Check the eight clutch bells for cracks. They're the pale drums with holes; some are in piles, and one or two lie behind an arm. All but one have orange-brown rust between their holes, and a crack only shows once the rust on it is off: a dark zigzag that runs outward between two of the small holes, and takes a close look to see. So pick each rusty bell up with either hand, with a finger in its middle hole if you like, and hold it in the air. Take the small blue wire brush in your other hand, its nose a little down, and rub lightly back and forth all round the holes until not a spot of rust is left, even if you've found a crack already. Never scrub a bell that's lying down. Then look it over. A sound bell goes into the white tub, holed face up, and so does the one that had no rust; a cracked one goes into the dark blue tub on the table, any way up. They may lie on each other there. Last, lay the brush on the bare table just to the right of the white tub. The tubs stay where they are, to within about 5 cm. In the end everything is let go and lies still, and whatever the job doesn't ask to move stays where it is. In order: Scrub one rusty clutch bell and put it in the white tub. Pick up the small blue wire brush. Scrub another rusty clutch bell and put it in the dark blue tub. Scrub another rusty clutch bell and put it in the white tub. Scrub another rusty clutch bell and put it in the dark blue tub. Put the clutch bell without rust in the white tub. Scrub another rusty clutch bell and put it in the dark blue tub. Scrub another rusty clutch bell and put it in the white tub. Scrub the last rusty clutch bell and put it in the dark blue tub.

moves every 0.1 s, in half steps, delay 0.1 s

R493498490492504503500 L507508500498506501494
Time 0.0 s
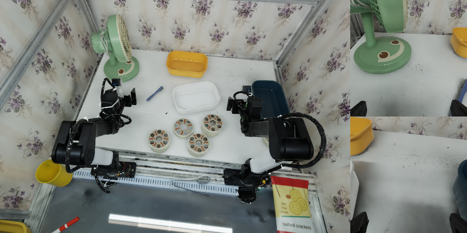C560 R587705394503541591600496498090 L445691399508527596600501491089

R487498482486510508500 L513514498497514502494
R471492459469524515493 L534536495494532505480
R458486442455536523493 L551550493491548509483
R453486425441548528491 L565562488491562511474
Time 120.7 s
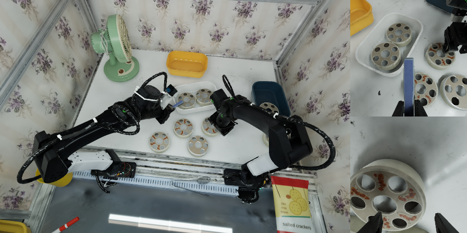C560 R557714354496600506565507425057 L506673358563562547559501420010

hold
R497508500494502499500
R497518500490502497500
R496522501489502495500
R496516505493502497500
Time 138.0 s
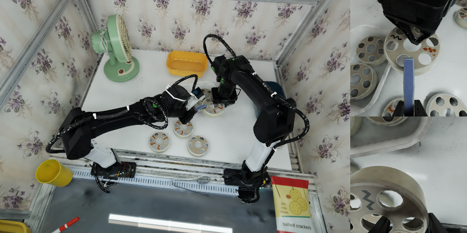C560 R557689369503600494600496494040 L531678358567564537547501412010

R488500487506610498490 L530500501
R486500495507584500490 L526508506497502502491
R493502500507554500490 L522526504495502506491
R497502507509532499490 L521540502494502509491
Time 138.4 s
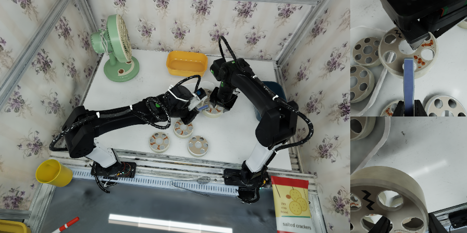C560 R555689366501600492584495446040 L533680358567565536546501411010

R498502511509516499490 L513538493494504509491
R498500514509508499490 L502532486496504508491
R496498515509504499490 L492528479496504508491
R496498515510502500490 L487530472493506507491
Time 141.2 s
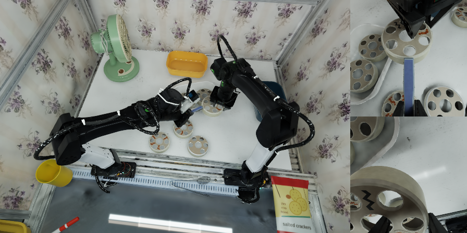C560 R556688368502600497590497456040 L526677354569562538547502412010

hold
hold
hold
hold
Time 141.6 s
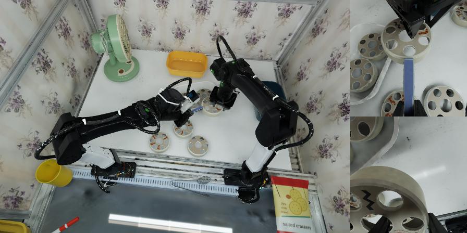C560 R556689368502600496590496456040 L526677354568563537547501412010

R496500495500520500490 L533500494498506501491
R493500490500540500490 L565502488498512501491
R491500487500558500490 L586496500498512501491
R490500483500568500490 L590484512500508497491
R490500483500558500490 L564482520
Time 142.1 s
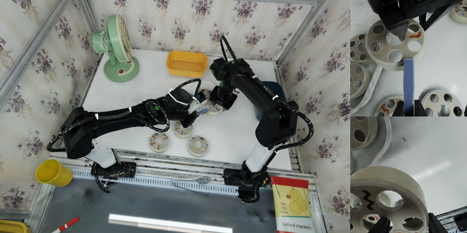C560 R555689368501600496580496441040 L534681355567566533543501410010

R493500483500544500490 L543488518502500496491
R497500485500528500490 L523510511500500503491
R498500487500516500490 L522524506499502506491
R498500487500510500490 L516526491497504507491
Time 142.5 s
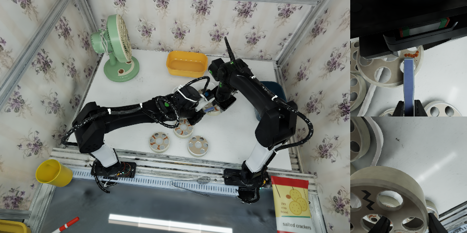C560 R555689367502600495567495426040 L540682357567567533543501410010

R492498489501506504490 L512528476496506505491
R489498488500504507490 L508526467497508507491
R487496489500502507490 L507524458497510507491
R487492492502500506490 L502496469500508500491
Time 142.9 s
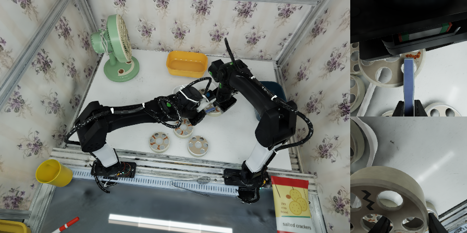C560 R556690366504600494564493424040 L541683357566567532543501410010

R488490497503500508490 L498468484503504493491
R486488501506498508490 L494476502501500494491
R490492503505498506490 L494488516499496496491
R494500505 L502514506497500500491
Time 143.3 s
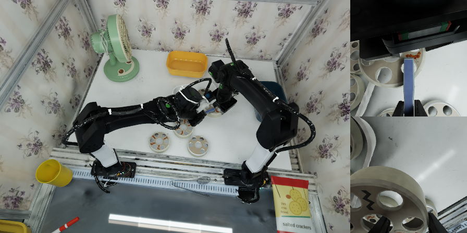C560 R555689365502600495564495423040 L540681356567567532542502409010

R496504501 L509534491495504506491
R498504497 L512534472496508505491
R498504494 L511532460496510505491
R498502494 L509506471500508500491
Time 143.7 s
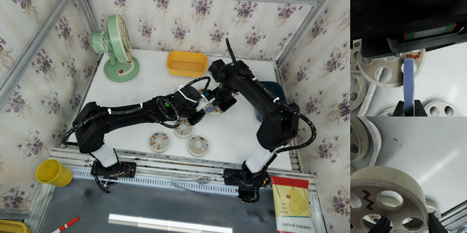C560 R555689366501600497564497423040 L540681357567567533543501410010

R498502497 L506480484503506493491
R496500501 L501486502499502496491
R496500501 L502494516500498497491
L506514505498502501491
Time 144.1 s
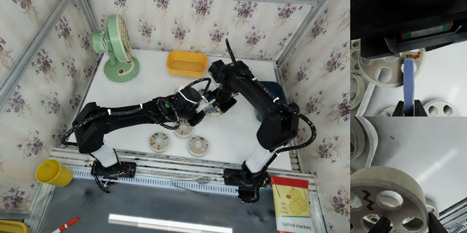C560 R555689365501600495564496423040 L540682356567567532543501410010

L511532492496504505491
L513530473496508505491
L514530461496510505491
L510518466498510504491
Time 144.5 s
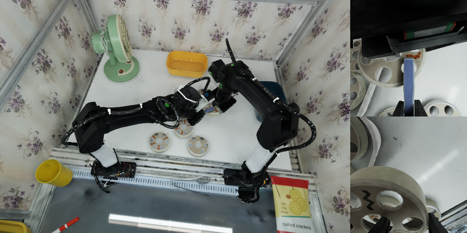C560 R554689366501600496564497423040 L540682357567567533543501410010

L507508468498510501491
R497500502 L503488473501508494491
R496500505 L502466476503508490491
R498500504 L474468474503504490491
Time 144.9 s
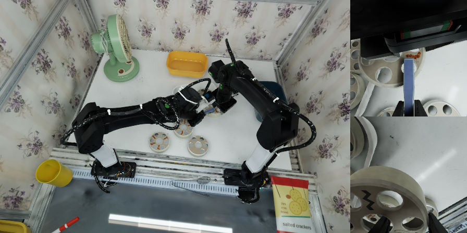C560 R554689365501600495564495424040 L539682355567567533543502410010

R503500508 L450468472505502489491
R510500510 L427470488505496489491
R520500510503502490490 L418472510506488488491
R523500508502502489490 L444480518504490492491
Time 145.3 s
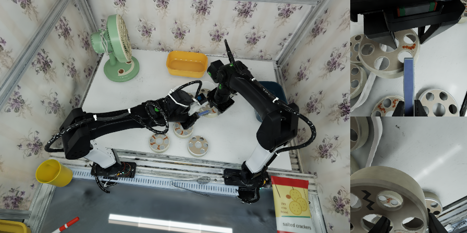C560 R551689365495600494565499424040 L531679352568565533543501410010

R522502506502502489490 L472488513504494495491
R518504502500502490490 L498490501
R516504498497502492490 L502492496
R510504497496502495490 L500492497
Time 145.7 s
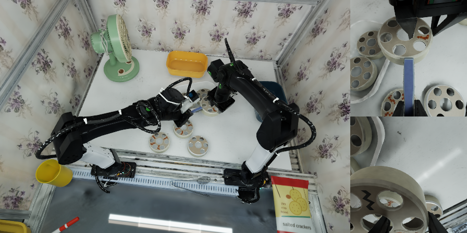C560 R552688366498600497565499424040 L526678355568564537547501412010

R508504497 L500492497
R502504499 L500490497
R500504500 L503488498
R498504501 L503488498
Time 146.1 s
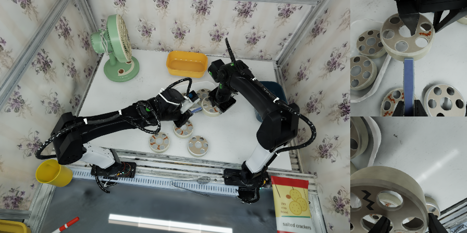C560 R554688366500600496565497424040 L525678354568564536547501412010

L503492500
hold
hold
hold
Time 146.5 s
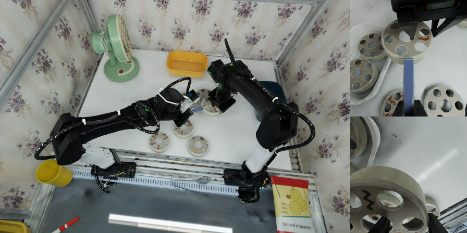C560 R554689366500600495565496424040 L526677355569562537547501412010

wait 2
L533502494500506503491
L567504487498512504491
L590502502498512504491
L594496521498506501491
L565498529
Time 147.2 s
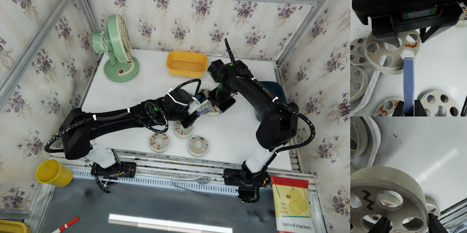C560 R554689366500600495565496424040 L535679353569564533542501409010

L541502527498498501491
L522526516497498507491
L517544513494498512491
L512546499494502512491
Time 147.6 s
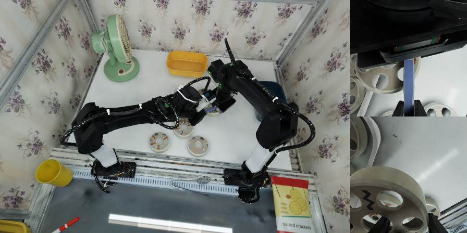C560 R554689366500600495565496424040 L541680356569565532542501409010

L509542486494504512491
L503540473494506512491
R498498497 L498540467494506512491
R498498497 L492510479497502507491
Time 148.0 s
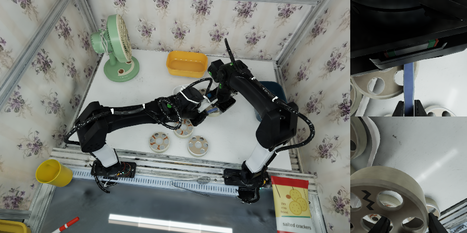C560 R554689366501600495564496424040 L543681356569565531540501409010

L484480494500498500491
L478490514498494504491
L479500530498492504491
L487532517493494510491
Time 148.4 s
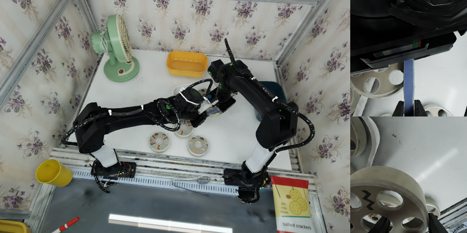C560 R554689366500600495564496424040 L543680354570564531540501408010

L496554501492498516491
L500554476492504516491
L499546464492506513491
L494510475496504505491
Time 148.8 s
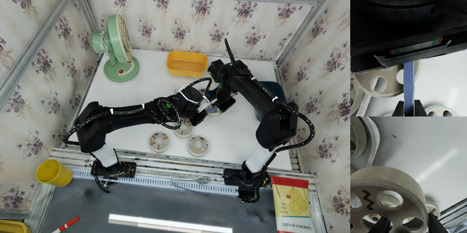C560 R554689366501600495564496424040 L542681356569565532541501409010

L489480491498500501491
L482488513497496502491
L484498529496492505491
L493524517494496509491
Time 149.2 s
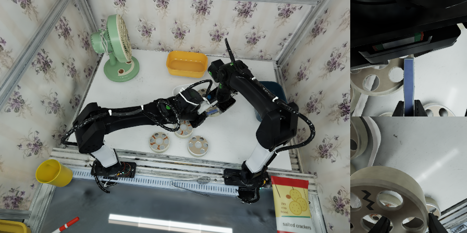C560 R554689366500600495564497424040 L542681354569565531540501408010

L500544500492500513491
L506544478492504513491
L504542465492508513491
L498512477496504508491
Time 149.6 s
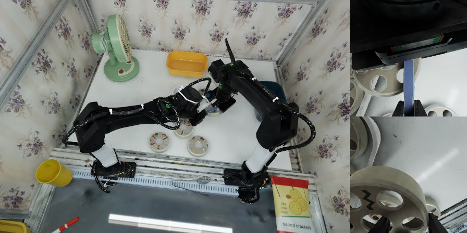C560 R554689366500600495564496424040 L542681356569565532541501409010

L493482493500500500491
L486490515498494501491
L485500531498492504491
L491524519494494509491
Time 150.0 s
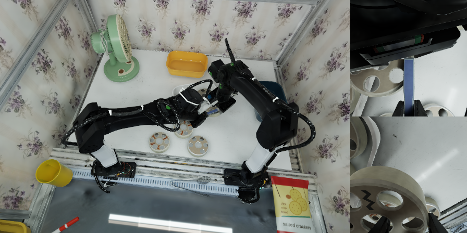C560 R554689366500600495564496424040 L542681354570565531540501408010

L497546502492498513491
L504546478492504513491
L503540466492508513491
L497528468494506512491
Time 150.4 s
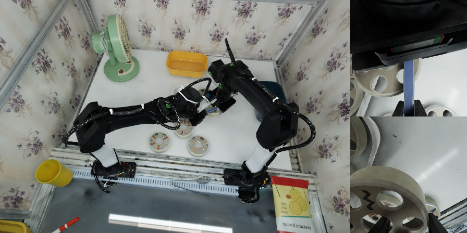C560 R554689366500600495564496424040 L542681356569565532541501409010

L490514475496504508491
L485492486497500502491
L483470490500500497491
L456472487500498497491
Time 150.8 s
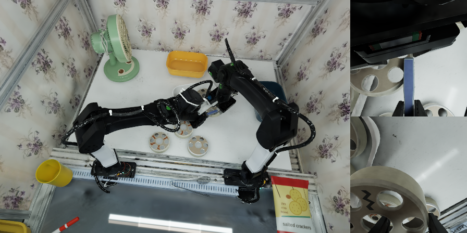C560 R554689366500600495564496424040 L542681353570565531539501408010

L429480484500494497491
L407496501500488500491
L402502521498482501491
L434506528498484501491
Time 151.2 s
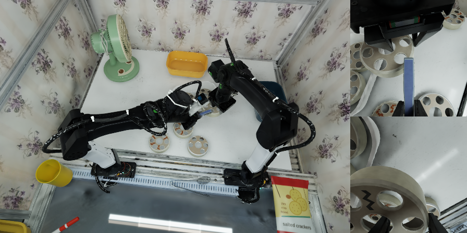C560 R554689366500600495564496424040 L532676351572561534541502409010

L464510516497490502491
L488512501496498505491
L494512499496498505491
L496512498
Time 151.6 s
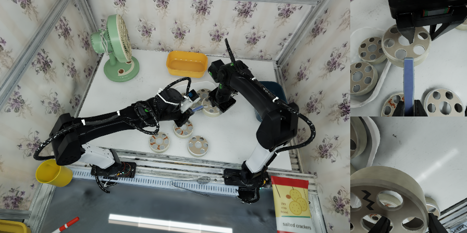C560 R554689366500600495564496424040 L526676354570561538546502411010

L496510498
L494510499
L497508500
L500506500
hold
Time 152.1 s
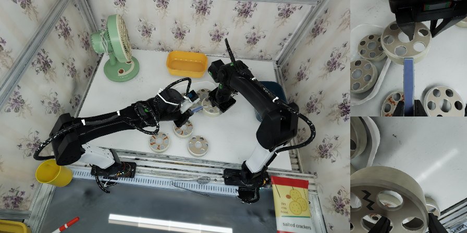C560 R554689366500600495564496424040 L526677354569562537546502411010

hold
hold
hold
hold
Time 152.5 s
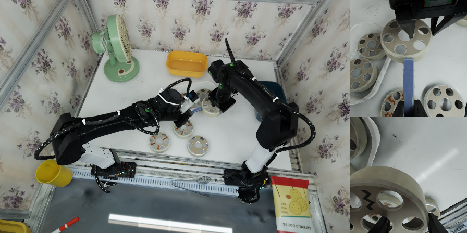C560 R554689366500600495564496424040 L526678354568563537546502411010

L501496502
L501496502
L501494502
R517502507 L492494503
R535504514502498499490 L485492506500496497491
R577508531502494499490 L458490513502488499491
R613514544503492498490 L432486522502482499491
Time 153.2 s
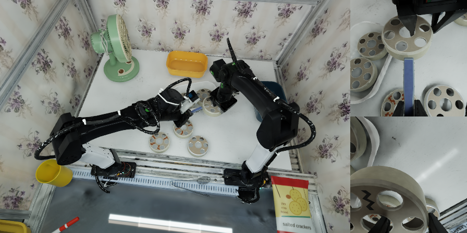C560 R556689367500600495564496423040 L525677355568563537547501412010

R640520554505486496490 L402484528502476499491
R650524557505482494490 L387488532500472500491
R651528559505476494490 L389498528498472504491
R649532563503474493490 L400504522496474505491
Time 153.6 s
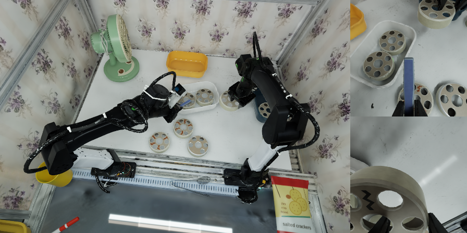C560 R579690374499600498562499422040 L512673360565560547558501419010

R647536571501472494490 L417510515496480505491
R648532579505472494490 L429514511496484505491
R649530577506472495490 L449514505496490505491
R649528573506474495490 L464514501498494504491
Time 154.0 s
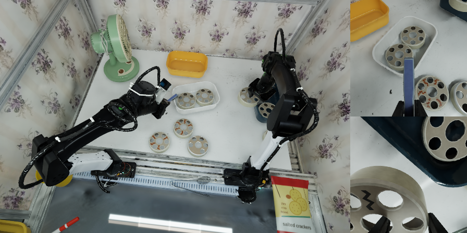C560 R604693383501600498566498425040 L499671365558560555568501427010

R648530569504474495490 L479514495
R644534566502476496490 L485514493
R600560554499478498490 L490512493
R559582544497482500490 L493510493
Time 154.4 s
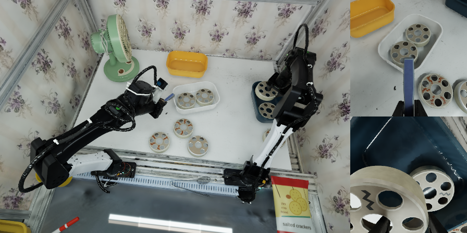C560 R630696395504600504570500429040 L497672365556561556570501428010

R515582531494484502490 L491510494
R492568537495486504490 L491510494
R491546539501490502490 L492508496
R494528539504494499490 L498504497
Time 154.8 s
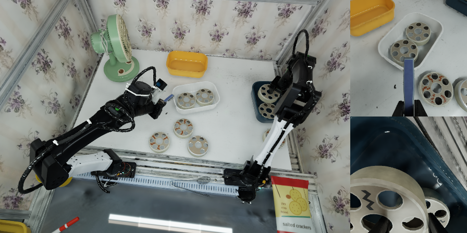C560 R635707398503600499573497432040 L496672365556562555570501428010

R497514530506494501490
R498512524
R497516517
R494520512
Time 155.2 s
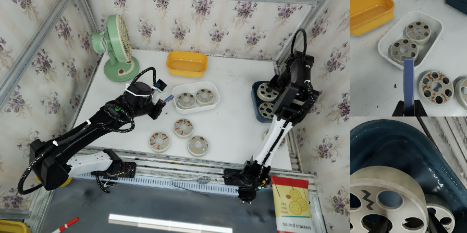C560 R635707401504600501574498433040 L496673364556562555569501428010

R494520512
R494520512
R495518511
R495510511
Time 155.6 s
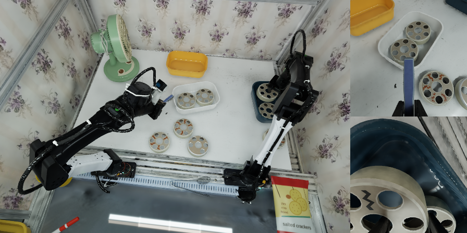C560 R635709401503600500575498434040 L496673364556562555569501428010

R496500508
R497494507
R498494504
R500496500
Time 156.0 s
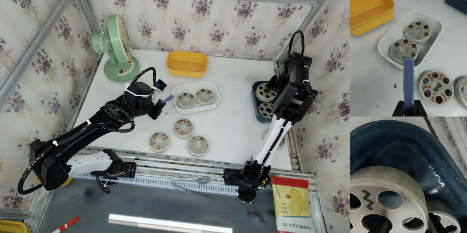C560 R634710402503600501576499435040 L496673364556562555569501428010

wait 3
R500516497496502501490
R500530497494502502490
R500546497490502503490
R500556500488502504490
